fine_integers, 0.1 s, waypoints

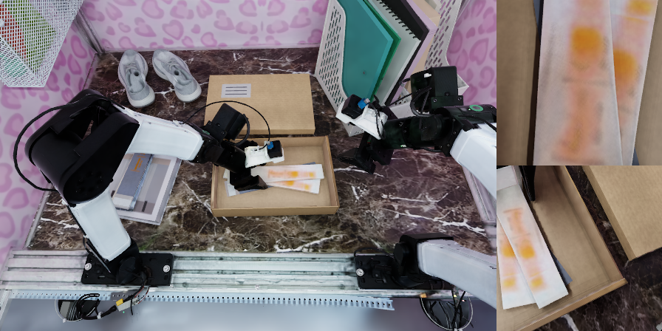R 250 -189 163, 37 60 -71, 91 -40 14, 89. L 241 1 20, 3 -63 -77, -100 -5 0, 67. Camera -119 1 713, 49 5 -87, 2 -100 -4
24966,-18944,16276,-21800,-15158,-9958,8858,24070,67,2021,18701,-17841,6651,6742

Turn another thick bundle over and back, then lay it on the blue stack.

24924,-18882,16184,-21931,-15084,-9990,8868,24230,-90,2035,18713,-17748,6788,6826
